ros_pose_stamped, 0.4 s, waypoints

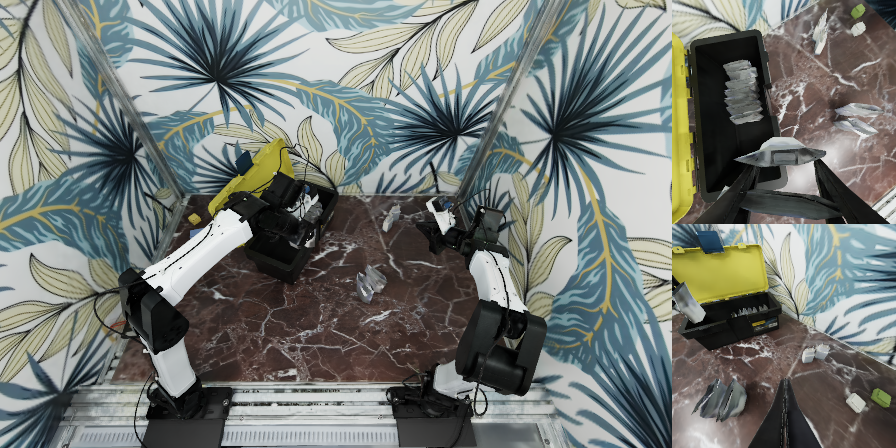R 401 -301 235, 69 62 -38, 67 -74 0, 0. L 379 29 242, 44 -30 -85, -57 -82 0, 57. Camera -118 -58 894, 62 -1 -78, -1 -100 0
right_pose: {position: {x: 0.4008, y: -0.3012, z: 0.2347}, orientation: {x: -0.776, y: -0.297, z: -0.520, w: 0.199}}
right_gripper: {position: 0.0000}
left_pose: {position: {x: 0.3786, y: 0.0290, z: 0.2421}, orientation: {x: 0.917, y: -0.288, z: 0.265, w: 0.081}}
left_gripper: {position: 0.0570}

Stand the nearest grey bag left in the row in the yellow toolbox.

right_pose: {position: {x: 0.4008, y: -0.3009, z: 0.2350}, orientation: {x: -0.776, y: -0.296, z: -0.520, w: 0.200}}
left_pose: {position: {x: 0.4193, y: 0.0873, z: 0.2310}, orientation: {x: 0.941, y: -0.230, z: 0.242, w: 0.060}}
left_gripper: {position: 0.0397}
